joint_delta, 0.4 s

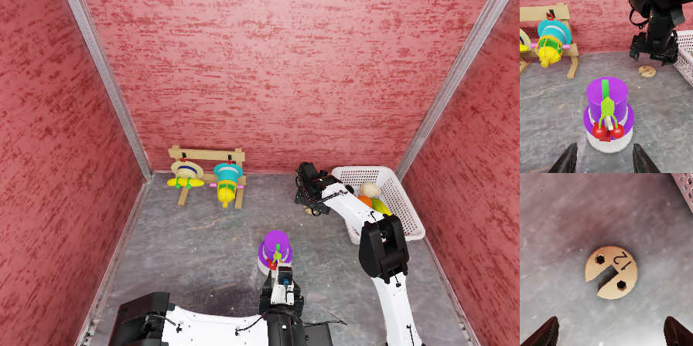R joints 23 134 117 -50 17 42, 521 -138 82, 45 -14 -88, -37 -93 -5, 78. L joints -86 92 64 -47 -73 -73, 181 14 210, 96 -1 -28, -2 -100 -4, 40. Camera -97 72 888, 69 0 -72, 1 -100 2

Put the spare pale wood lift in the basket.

R505577632416549558499 L500500500501500500501
